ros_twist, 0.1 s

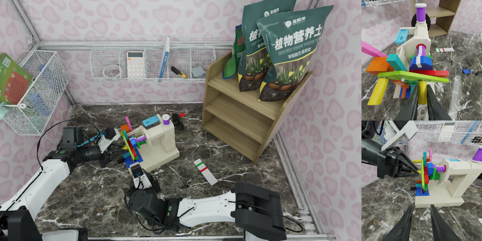R 211 102 181, 86 44 -26, 45 -89 0, 34. L 315 177 184, 43 -76 -49, -87 -48 -1, 13. Camera -122 -55 879, 64 0 -77, -1 -100 -1

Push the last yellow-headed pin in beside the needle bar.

right_twist: {linear: {x: 0.000, y: 0.000, z: 0.000}, angular: {x: 0.00, y: 0.00, z: 0.00}}
right_gripper: {position: 0.034}
left_twist: {linear: {x: 0.002, y: 0.001, z: -0.005}, angular: {x: 0.00, y: 0.00, z: 0.00}}
left_gripper: {position: 0.000}
